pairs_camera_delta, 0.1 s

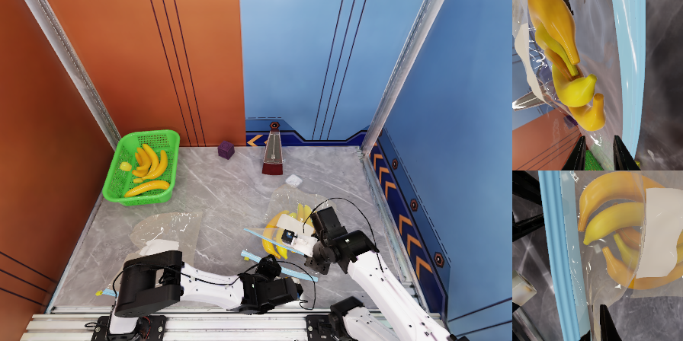R 162 255 782, -20 37 91, 40 -81 42, 7. L 45 295 839, 22 -26 94, -36 88 32, 26. Camera 880, 0 -65 -76

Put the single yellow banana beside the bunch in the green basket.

R: position x=+1 y=+3 z=+1 rotation rx=-0.7 ry=+0.4 rz=+0.0 grip=-7 | L: position x=+0 y=+0 z=+0 rotation rx=+0.0 ry=-0.1 rz=+0.1 grip=-1
